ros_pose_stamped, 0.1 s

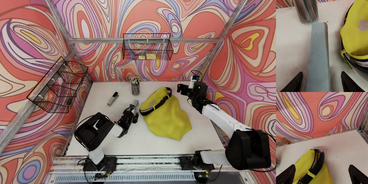R 456 -290 235, 92 -1 -39, -10 -97 -22, 92. L 348 104 34, 82 -26 -50, -31 -95 0, 69. Camera -55 64 795, 64 0 -77, -1 -100 0
right_pose: {position: {x: 0.4556, y: -0.2899, z: 0.2350}, orientation: {x: -0.828, y: 0.104, z: -0.547, w: 0.063}}
right_gripper: {position: 0.0924}
left_pose: {position: {x: 0.3483, y: 0.1040, z: 0.0344}, orientation: {x: 0.857, y: -0.135, z: 0.492, w: 0.076}}
left_gripper: {position: 0.0686}

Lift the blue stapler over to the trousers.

right_pose: {position: {x: 0.4557, y: -0.2899, z: 0.2351}, orientation: {x: -0.828, y: 0.104, z: -0.547, w: 0.063}}
left_pose: {position: {x: 0.3492, y: 0.1062, z: 0.0303}, orientation: {x: 0.858, y: -0.142, z: 0.488, w: 0.076}}
left_gripper: {position: 0.0679}
